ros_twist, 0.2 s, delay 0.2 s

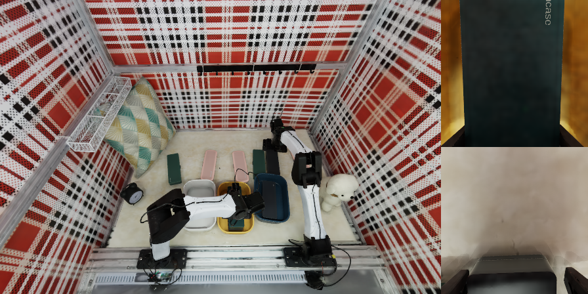R 565 -261 23, 30 -5 -95, -14 -99 1, 82. L 184 -11 55, 35 -1 -94, 0 -100 1, 68. Camera -118 54 888, 64 0 -77, -1 -100 -1

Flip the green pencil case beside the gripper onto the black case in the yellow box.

right_twist: {linear: {x: 0.003, y: 0.000, z: 0.004}, angular: {x: 0.00, y: 0.00, z: 0.00}}
right_gripper: {position: 0.081}
left_twist: {linear: {x: -0.002, y: -0.001, z: 0.004}, angular: {x: 0.02, y: 0.02, z: 0.00}}
left_gripper: {position: 0.087}
